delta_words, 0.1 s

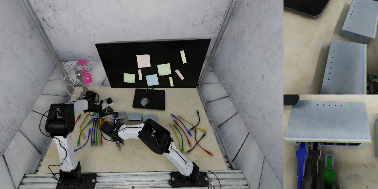R -165 859 474, -6 70 72, 99 -3 11, 6. L -223 821 571, 75 63 22, 29 -1 -96, 14. Camera 877, 0 74 67, 100 1 0

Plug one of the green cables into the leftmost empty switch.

R left 5 up 6 away 4 tipaway 1 tipleft 1 close 6 L right 0 tipaway 0 close 1
